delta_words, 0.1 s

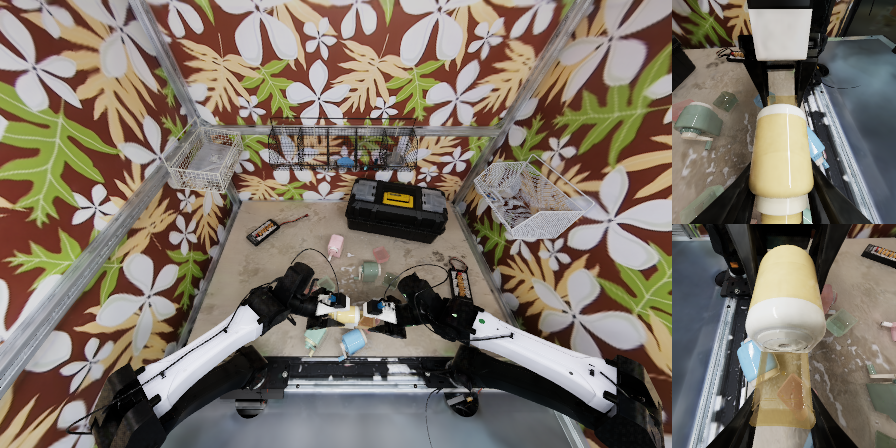R 107 667 166, -74 67 3, 4 0 100, 47. L 15 638 174, 83 56 -7, -8 0 -100, 46. Camera 795, 0 78 63, 100 0 0

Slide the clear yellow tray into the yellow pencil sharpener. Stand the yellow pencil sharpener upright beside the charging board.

R right 0 tipaway 0 close 45 L right 0 close 46
